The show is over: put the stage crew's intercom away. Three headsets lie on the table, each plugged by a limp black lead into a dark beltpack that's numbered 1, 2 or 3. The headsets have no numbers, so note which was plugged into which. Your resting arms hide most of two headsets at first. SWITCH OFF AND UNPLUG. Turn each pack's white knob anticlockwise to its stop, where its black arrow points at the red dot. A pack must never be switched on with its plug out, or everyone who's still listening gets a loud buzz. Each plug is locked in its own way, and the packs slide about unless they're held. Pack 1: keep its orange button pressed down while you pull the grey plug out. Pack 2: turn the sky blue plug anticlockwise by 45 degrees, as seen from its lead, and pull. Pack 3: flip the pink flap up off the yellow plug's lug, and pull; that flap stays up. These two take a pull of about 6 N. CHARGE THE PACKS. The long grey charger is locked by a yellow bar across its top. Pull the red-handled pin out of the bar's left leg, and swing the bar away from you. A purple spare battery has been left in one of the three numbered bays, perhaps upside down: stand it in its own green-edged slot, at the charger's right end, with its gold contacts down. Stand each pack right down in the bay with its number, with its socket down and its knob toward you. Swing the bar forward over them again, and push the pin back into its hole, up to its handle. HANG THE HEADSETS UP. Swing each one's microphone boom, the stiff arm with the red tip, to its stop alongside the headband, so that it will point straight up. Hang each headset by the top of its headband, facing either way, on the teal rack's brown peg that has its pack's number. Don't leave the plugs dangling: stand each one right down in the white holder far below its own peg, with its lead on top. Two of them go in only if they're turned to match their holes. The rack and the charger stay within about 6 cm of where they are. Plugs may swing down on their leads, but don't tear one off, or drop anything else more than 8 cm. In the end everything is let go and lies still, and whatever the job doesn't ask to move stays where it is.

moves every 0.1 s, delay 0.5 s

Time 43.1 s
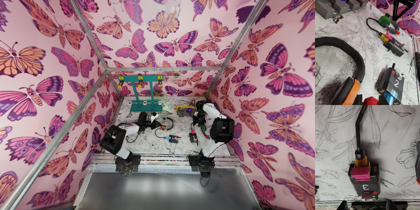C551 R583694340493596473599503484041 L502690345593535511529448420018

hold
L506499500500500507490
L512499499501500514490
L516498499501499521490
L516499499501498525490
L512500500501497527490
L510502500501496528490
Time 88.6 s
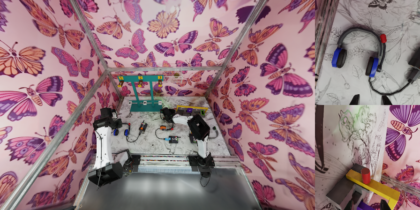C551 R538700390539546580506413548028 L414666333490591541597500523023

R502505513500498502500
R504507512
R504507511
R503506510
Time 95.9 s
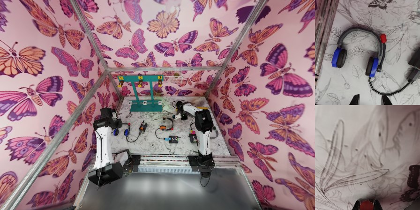C551 R568717370528596502502498600014 L414666333490591541597500523023

R500501498
R500501498
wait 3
R500501498499500500523
R500501498499500500523
R500501498499500500519
R500501500
hold
hold
R492478501503502500500
R484456502505503500500
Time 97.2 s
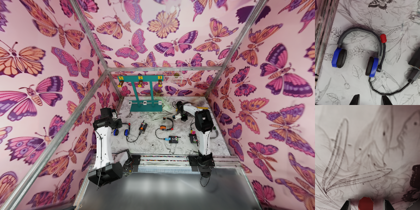C551 R568717369528596501501499600035 L414666333490591541597500523023

R483453507512509501500
R481454516521513503500
R486463517526517504500
R489468520528520505500
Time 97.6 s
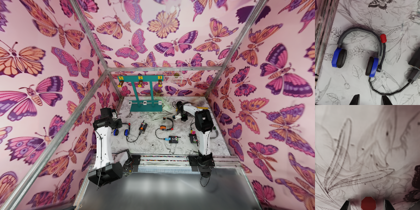C551 R568717369528596500502500600035 L414666333490591541597500523023

R488471525531521507500
R487472530533521508500
R487471531534521509500
R486469534534521509500
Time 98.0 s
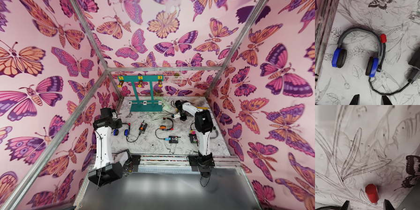C551 R564710367528596501512495599035 L414666333490591541597500523023

R486467535535521510500
R485467535535521511500
R486466534534521513500
R486464535535522514500
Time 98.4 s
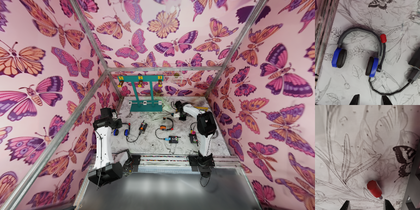C551 R562709367525596514533478592035 L414666333490591541597500523023

R485463536535522515500
R485462535535521516500
R484461535535521517500
R485459536535521518500
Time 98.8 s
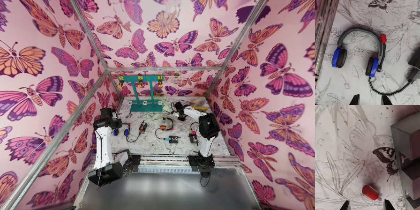C551 R560709369524594525548466581035 L414666333490591541597500523023

R484457536535521519500
R484456536535521520500
R485455535534521521500
R485454535534521522500
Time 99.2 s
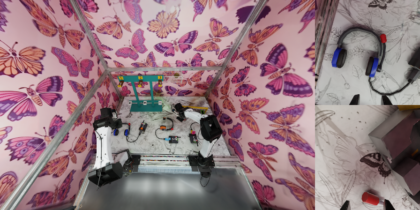C551 R558708371521590538566458563035 L414666333490591541597500523023

R485453535534521522500
R484452534534520523500
R484451533534520524500
R485449533534520525500
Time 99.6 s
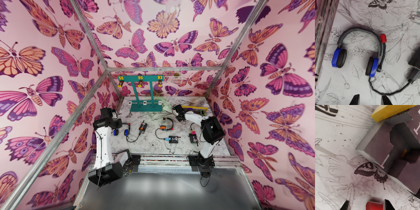C551 R556708374519585550580458542035 L414666333490591541597500523023

R486447533534520526500
R486446533534519527500
R486446532534519528500
R486445531534518529500
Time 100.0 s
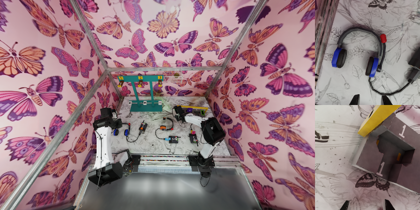C551 R554707377516579560591465521035 L414666333490591541597500523023

R488445528530514523500
R490447525525511517500
R492448523522508512500
R493451521519506509500
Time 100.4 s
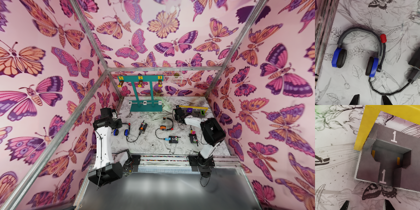C551 R552706380514571569598479501035 L414666333490591541597500523023

R494453519518505508500
R494454519518504507500
R494457518516504506500
R494466515513503505500
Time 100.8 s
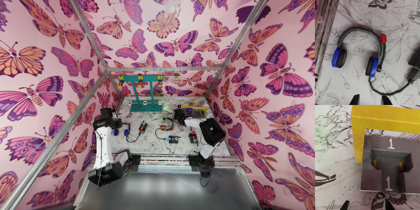C551 R550704382512565575599492491035 L414666333490591541597500523023

R496478511509502504500
R497489506505500502500
R499496503
hold
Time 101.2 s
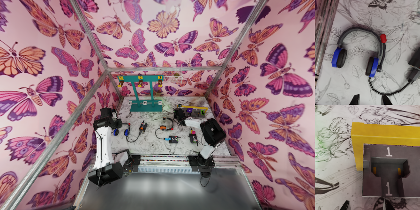C551 R550698384513559580599496487035 L414666333490591541597500523023

hold
hold
hold
R500501500499499500490
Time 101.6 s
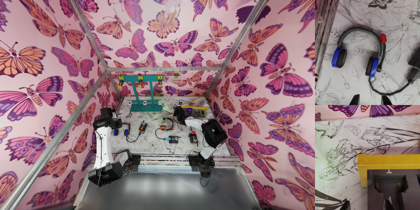C551 R549692387513552584599500485035 L414666333490591541597500523023

R500501500499500500490
R499501499499499500494
hold
R500502499
R500502499
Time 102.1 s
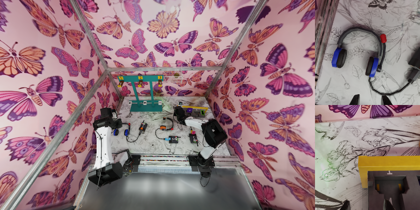C551 R549692387512552584599500485032 L414666333490591541597500523023

R500506509
R499510517
R499513523
R500521522
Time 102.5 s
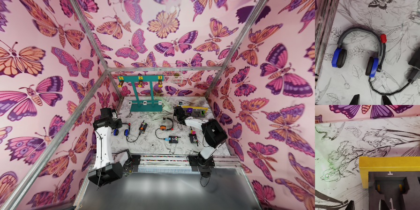C551 R549692388512552585599501486026 L414666333490591541597500523023

R500522516497501498500
R500519514
R500515513
R502516511
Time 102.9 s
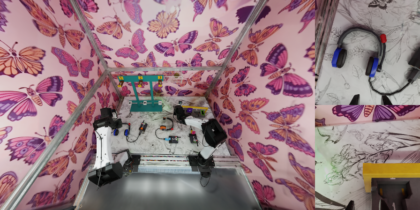C551 R548690392511551585599502486026 L414666333490591541597500523023

R503518510
R502518510
R502517512
R502515510
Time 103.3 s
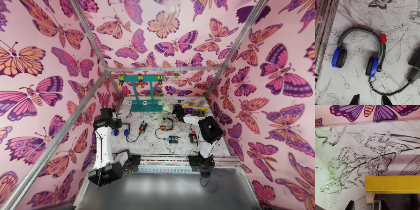C551 R548693396511552585599501486026 L414666333490591541597500523023

R501512508
R501510506
R501509505
R501509505
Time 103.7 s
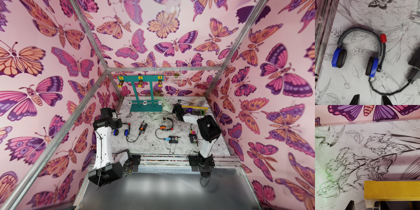C551 R548696398512553584599500486026 L414666333490591541597500523023

R501509505
R501508504
R501506502
R500503501
R500502500
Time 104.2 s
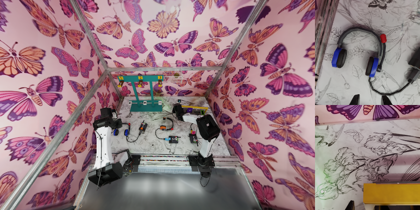C551 R548697399512553584599500486026 L414666333490591541597500523023

hold
hold
hold
hold
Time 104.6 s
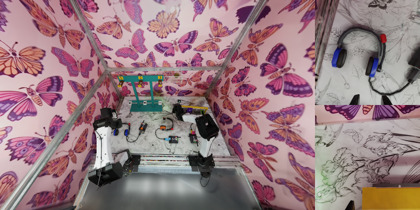C551 R549698400512553584599500485026 L414666333490591541597500523023

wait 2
R500501499500500500480
R500501499500500500480
R500501499500500500490
R498501499500499501495
R497501499500499501495
R498501499500499501495
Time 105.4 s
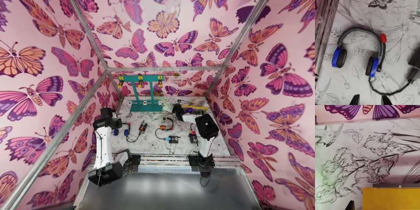C551 R549698400513553584599500485016 L414666333490591541597500523023

R499501503492499501490
R500501507484499502490
R500502510477499503490
R500503511474499503490
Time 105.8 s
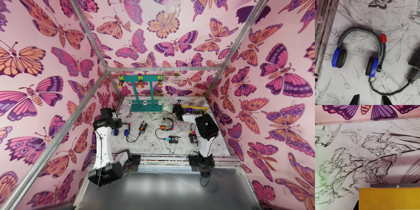C551 R549698400513553584599499485011 L414666333490591541597500523023

R499503505481499503490
R499503502482499503490
R499503502483499503490
R500503502482499502490
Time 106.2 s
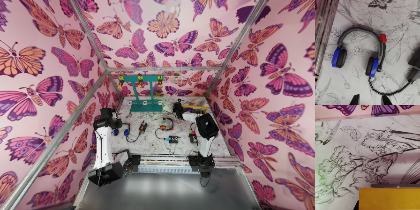C551 R550699402512562577599499485011 L414666333490591541597500523023

R499504502482499502490
R500504502482499502490
R500504502482499502490
R499502499487499502490
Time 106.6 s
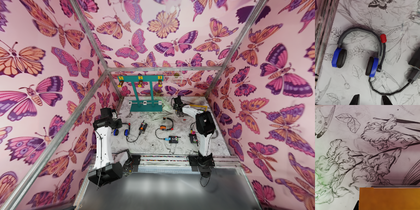C551 R550699406510576564599499485011 L414666333490591541597500523023

R499501497493499501490
R499501495496499501490
R499501495497499501490
R499501495497499501490
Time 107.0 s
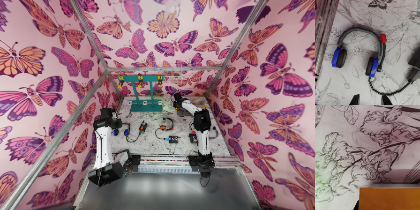C551 R551701408508587548599499485011 L414666333490591541597500523023

R499501495497499501490
R499501495497499501490
R499501495497499501490
R499501495
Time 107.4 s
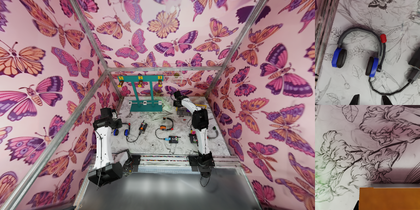C551 R551701409508589545599499485011 L414666333490591541597500523023

R499501495
R499501495
R499500496
R498500497
R498500497
R499500497
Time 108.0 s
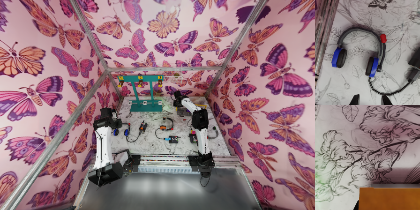C551 R551701409507589545599499485011 L414666333490591541597500523023

R499500498
hold
hold
hold
R500500499499501500514
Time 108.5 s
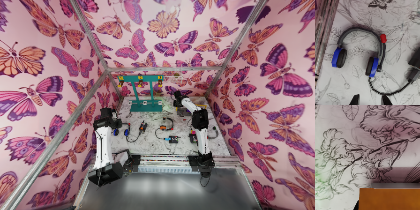C551 R551701409507589544599500486011 L414666333490591541597500523023

R500500499499501500510
R500500500500501500508
R505497508505502497500
R506496510506503496500
R506497510505503496500
R508478499504500496500
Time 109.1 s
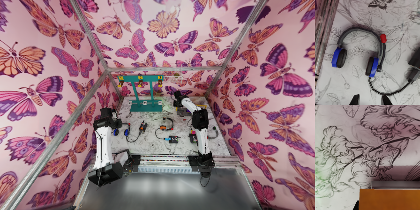C551 R549702405503592539599502488022 L414666333490591541597500523023

R509459488502497496500
R516452485499489496500
R522446487497482496500
R526451491496476497500
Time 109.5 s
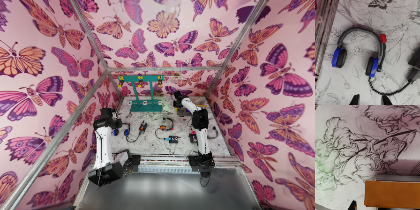C551 R549701406503591540599502487021 L414666333490591541597500523023

R530463489493473496500
R528477484490470496500
R523485482489468497500
R519494481489467499500
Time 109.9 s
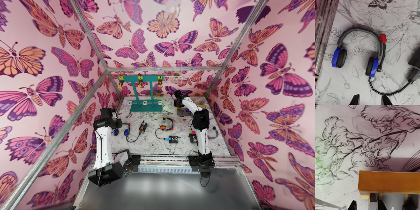C551 R552693404504592540600499493021 L414666333490591541597500523023

R519505481488467499500
R519512480488467500500
R518511482490467501500
R517508482493466503500
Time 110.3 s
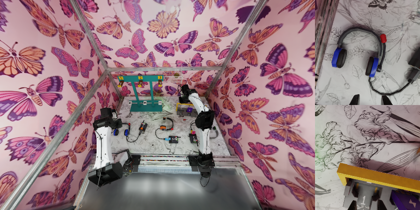C551 R563680405498592539599496515021 L414666333490591541597500523023

R516506483495466505500
R515506482496466506500
R514507483498467507500
R513510483499467508500
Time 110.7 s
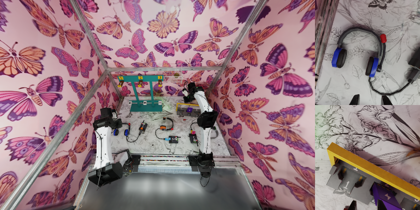C551 R571679401490595531591497541021 L414666333490591541597500523023

R512512483501467509500
R511517483502469510500
R508519484502472510500
R504513487504476509500
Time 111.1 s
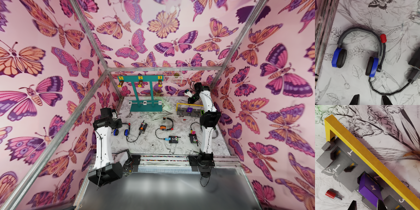C551 R580679398480595526577499564021 L414666333490591541597500523023

R500505492506479509500
R497503493506483508500
R497501492505486508500
R498503491504488507500
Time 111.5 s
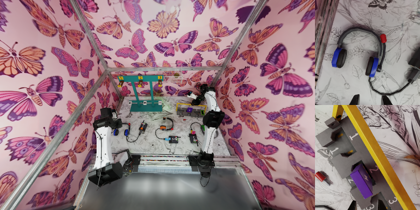C551 R588685394467593519557503582021 L414666333490591541597500523023

R499499492504489507500
R499497493504489507500
R498495493504490507500
R495496493502493506500
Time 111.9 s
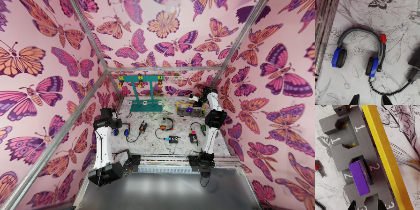C551 R590687393462590519546501589021 L414666333490591541597500523023

R493497493501495505500
R492497492500496505500
R492497492499497505500
R492494493499497505500
